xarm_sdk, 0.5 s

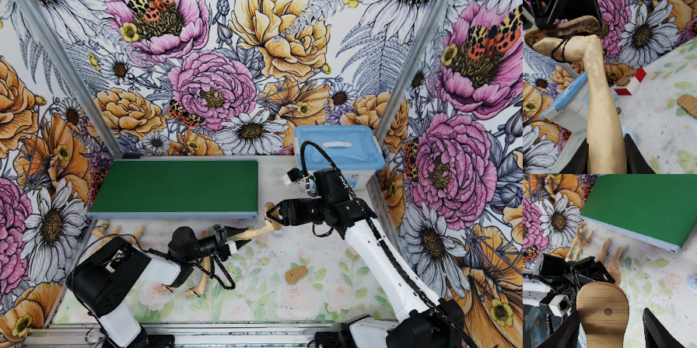R 291 -96 264, 30 79 -54, 48 -61 -63, 57. L 274 -4 164, 28 -96 1, -73 -22 -65, 30. Camera -104 -49 901, 65 -1 -76, -1 -100 0
right.set_servo_cartesian([291.5, -95.5, 263.5, -130.8, -33.8, 5.0])
right.set_gripper_position(510)
left.set_servo_cartesian([273.8, -4.3, 164.2, -88.8, -49.6, -164.6])
left.set_gripper_position(271)

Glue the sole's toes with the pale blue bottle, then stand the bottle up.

right.set_servo_cartesian([304.8, -115.9, 285.7, -131.9, -49.0, 11.9])
right.set_gripper_position(523)
left.set_servo_cartesian([273.8, -4.4, 161.0, -89.9, -50.2, -163.7])
left.set_gripper_position(0)
